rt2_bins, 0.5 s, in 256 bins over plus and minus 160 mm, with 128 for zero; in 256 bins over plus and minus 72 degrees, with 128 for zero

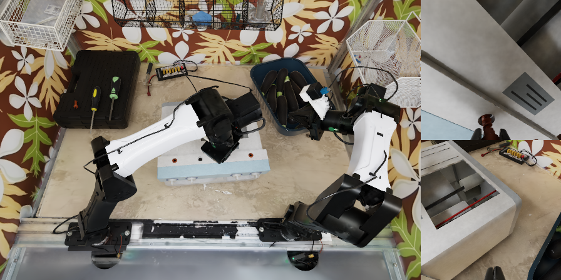R 279 -295 248, 49 71 -50, 82 -57 -1, 0. L 186 -94 202, 7 -17 -98, 74 -66 17, 14. Camera -113 -36 834, 48 -2 -88, -2 -100 1

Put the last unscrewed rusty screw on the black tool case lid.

0 128 128 128 128 128 128 255 130 130 146 122 125 126 255
